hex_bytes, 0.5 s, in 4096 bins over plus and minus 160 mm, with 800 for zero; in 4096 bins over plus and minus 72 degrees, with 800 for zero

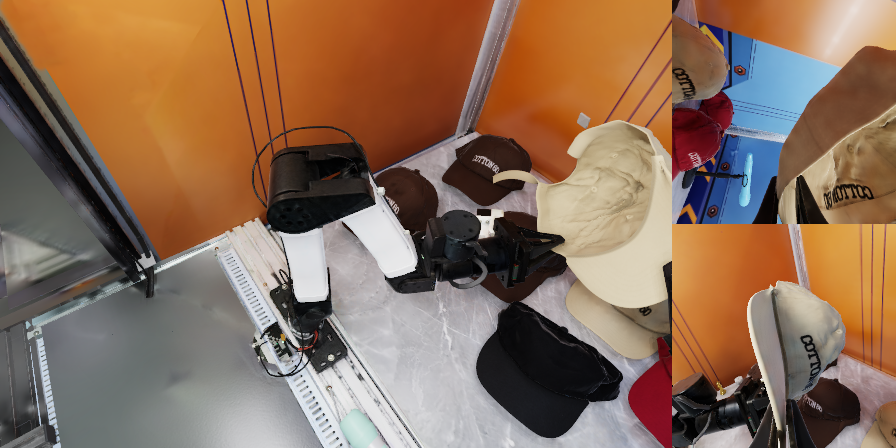R 389 355 225, -12 -4 99, 96 23 13, 4. L 354 480 361, 98 -11 13, -15 -95 26, 13. Camera 700, 0 77 64, 100 0 0

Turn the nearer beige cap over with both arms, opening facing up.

73C7B680C7E28158AAFFF8437A96DD8B2818812FFF
